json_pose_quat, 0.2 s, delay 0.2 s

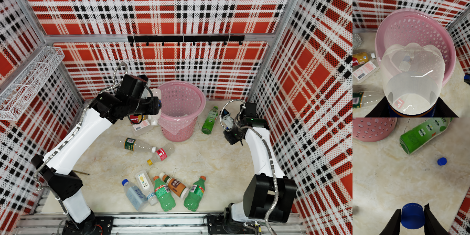R 342 -326 178, 44 9 -89, 48 -87 14, 30. L 384 20 341, 63 -39 -67, -25 -92 30, 50. Camera -122 -72 878, 64 0 -77, -1 -100 0
{"right": {"position": [0.342, -0.326, 0.178], "rotation": [0.013, 0.938, 0.257, 0.231], "gripper": 0.030}, "left": {"position": [0.384, 0.020, 0.341], "rotation": [0.189, 0.912, -0.065, 0.358], "gripper": 0.050}}

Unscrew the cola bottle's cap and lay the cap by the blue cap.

{"right": {"position": [0.440, -0.390, 0.123], "rotation": [0.001, 0.998, -0.057, 0.036], "gripper": 0.000}, "left": {"position": [0.477, -0.055, 0.346], "rotation": [0.177, 0.795, -0.251, 0.524], "gripper": 0.009}}
